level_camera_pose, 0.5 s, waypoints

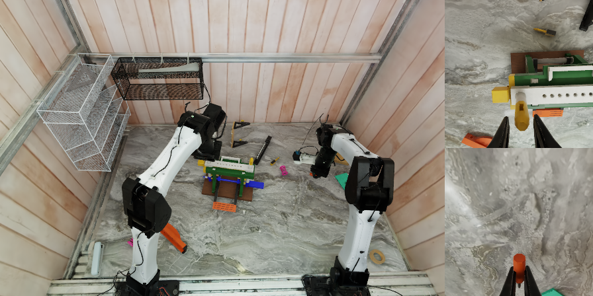R 399 852 546, 1 100 -1, 46 0 89, 10. L -51 686 514, 3 96 27, 98 2 -18, 26. Camera 887, 0 78 63, 100 0 0
R600713386501600499546500589010 L487671378503596527598502482026

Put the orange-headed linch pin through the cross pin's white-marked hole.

R600710385501600499546500589000 L487671378503596527598502482027
